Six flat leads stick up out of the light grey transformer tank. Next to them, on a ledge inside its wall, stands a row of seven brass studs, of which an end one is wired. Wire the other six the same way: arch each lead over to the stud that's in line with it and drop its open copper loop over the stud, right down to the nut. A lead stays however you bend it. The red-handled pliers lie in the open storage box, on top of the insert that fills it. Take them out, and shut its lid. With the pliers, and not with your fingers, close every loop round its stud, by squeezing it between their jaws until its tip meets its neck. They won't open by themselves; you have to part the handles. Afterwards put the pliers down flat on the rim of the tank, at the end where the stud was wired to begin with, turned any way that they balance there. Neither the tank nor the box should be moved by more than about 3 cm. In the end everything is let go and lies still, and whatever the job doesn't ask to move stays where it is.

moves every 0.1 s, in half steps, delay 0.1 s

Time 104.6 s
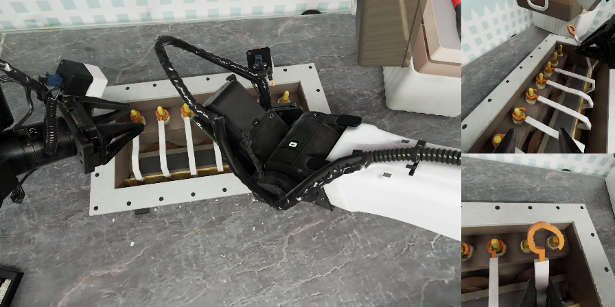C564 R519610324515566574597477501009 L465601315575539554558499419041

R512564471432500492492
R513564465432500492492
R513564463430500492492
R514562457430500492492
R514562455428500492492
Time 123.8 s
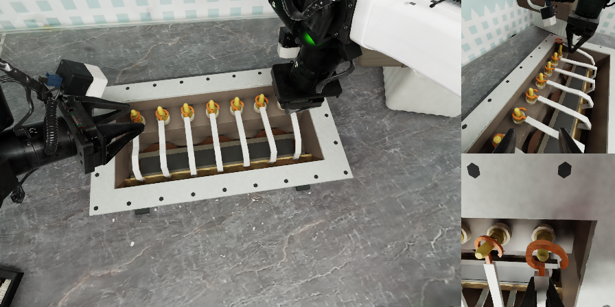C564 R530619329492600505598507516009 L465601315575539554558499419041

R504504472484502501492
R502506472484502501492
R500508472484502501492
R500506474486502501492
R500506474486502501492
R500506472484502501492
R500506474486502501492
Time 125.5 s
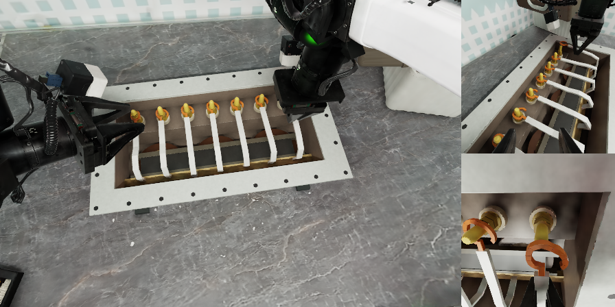C564 R531619325493600497599508514009 L465601315575539554558499419041

R498500504
R500500504
R500500504
R500500504
R500500504
R500500504
hold
R497500508
R495500512
R493500515500498502492
R490496519
R493496513498498502492
R495496510496498502492
R496498506494498501492
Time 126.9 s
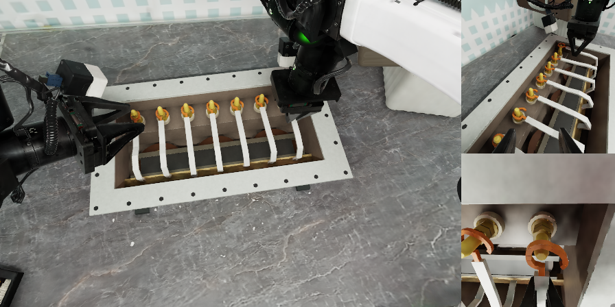C564 R531621326495600494599506514009 L465601315575539554558499419041

R498500502492498503492
R498502498490498503492
R499504494488498503492
R501506490486498503492
R501508486484498503492
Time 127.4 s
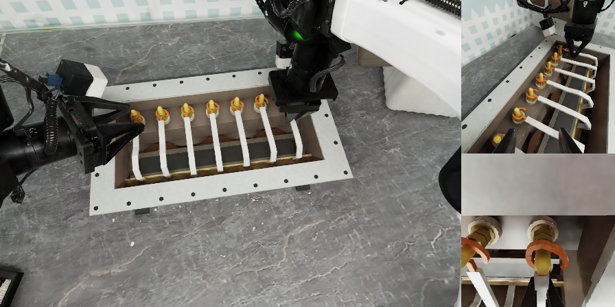C564 R531622326497599490599504514009 L465601315575539554558499419041

R502508482482500502492
R504508480480500502492
R504504480482500502492
R504502480484500505492
R501498488488500505492
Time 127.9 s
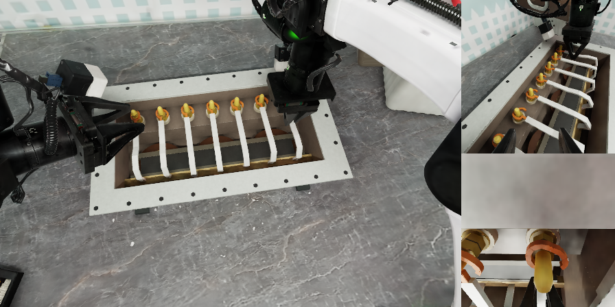C564 R531624326498599486599504514009 L465601315575539554558499419041

R499494494489500507492
R499496494491500507492
R499496494491500507492
R499496494493500507492
R499496494494500505492
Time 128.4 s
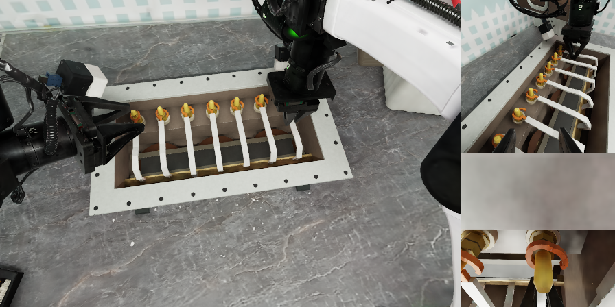C564 R531623326498599485599505514009 L465601315575539554558499419041

R501496494494500505492
R499496494494500505492
R499496494494500505492
R499496494496500504492
R501498494
R500498496
R500498496
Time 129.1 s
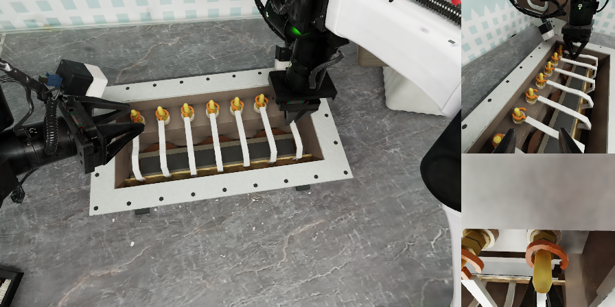C564 R531623326495598483599507514009 L465601315575539554558499419041

R500498496
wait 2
R504498500
R508498503
R508498503500500500530
R508498503500500500530
R508500503500498498523
R509500509
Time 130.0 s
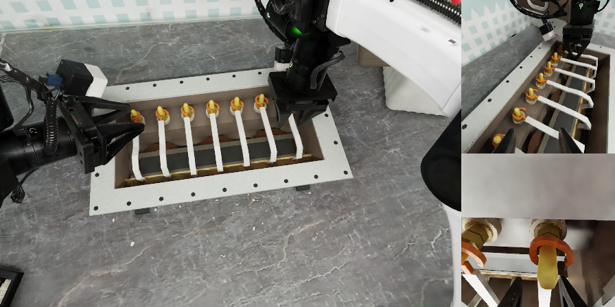C564 R530623324493598480599510513037 L465601315575539554558499419041

R509502511506498495500
R511502515506498495500
R511502515512500495500
R509502515518500498500
R507476515528500500500
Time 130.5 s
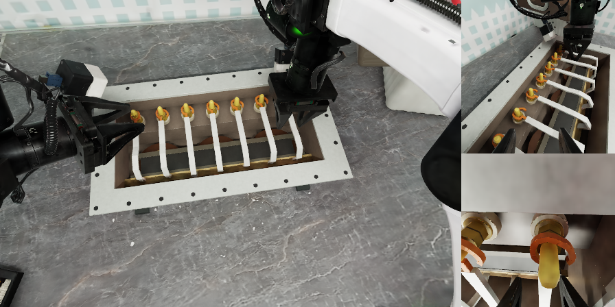C564 R531625324494598479599509514038 L465601315575539554558499419041

R506438519538500503500
R506410523546502504500
R506396525550502506500
R502414520546502506500
R501436516538502503500
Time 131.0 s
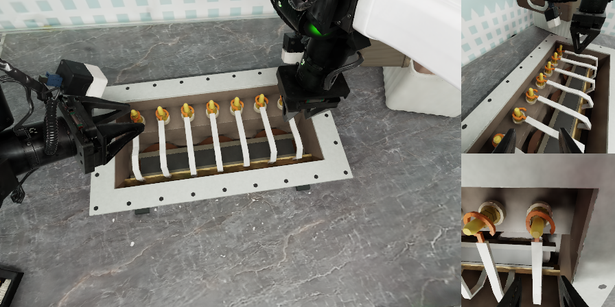C564 R533613325491600499598509517038 L465601315575539554558499419041

R510448495542508500500
R518446477548514498500
R525430464558520499500
R522410472568524502500
R525410484572526502500
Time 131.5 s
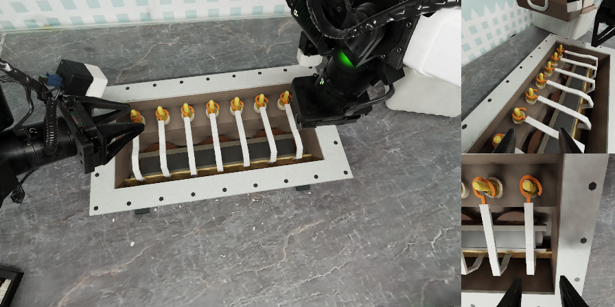C564 R537606315495598520599502515038 L465601315575539554558499419041

R531420487572528500500
R549428494564532499500
R564430501558534499500
R551442514544530502500
R560450523534528501500
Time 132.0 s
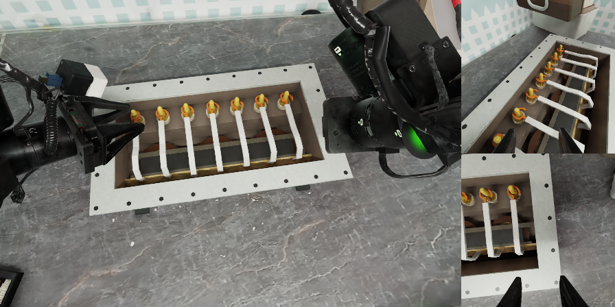C564 R545595308501587548600497503038 L465601315575539554558499419041

R572460528528528502500
R592464528524530500500
R572464522522524500500
R568462522522520500500
R573466520520520500500
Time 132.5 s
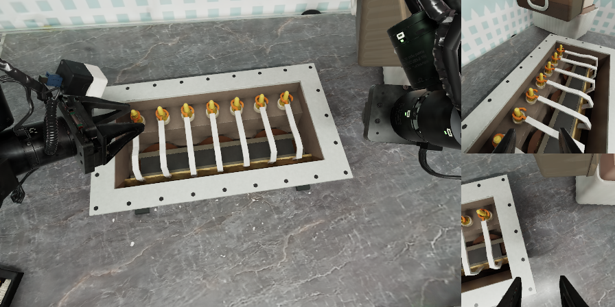C564 R557592311508584554599497489038 L465601315575539554558499419041

R591464522520522498500
R571466520520518500500
R567464520520516498500
R571466520520516498500
R587464521522520498500
